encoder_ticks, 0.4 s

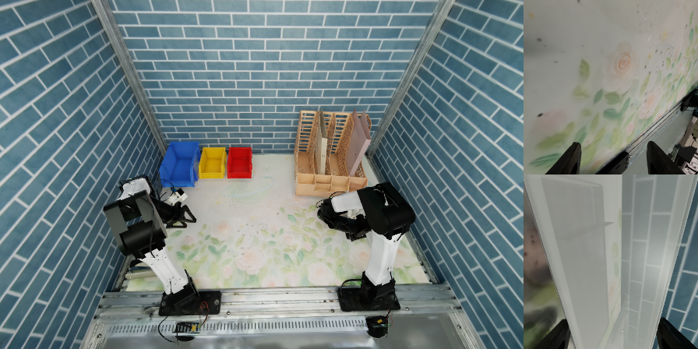R joints 17 112 52 -66 60 40, 232 -382 53, -2 -92 -40, -1 -40 92, 69. L joints 29 104 73 -81 34 36, 255 339 102, -1 -64 -77, 0 -77 64, 53. Camera -165 75 848, 67 -2 -75, -2 -100 1
2245,3320,2638,1296,2736,2507,69,2382,3231,2876,1123,2430,2461,53

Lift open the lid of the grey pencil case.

2244,3320,2635,1296,2745,2508,67,2382,3231,2876,1123,2430,2461,52
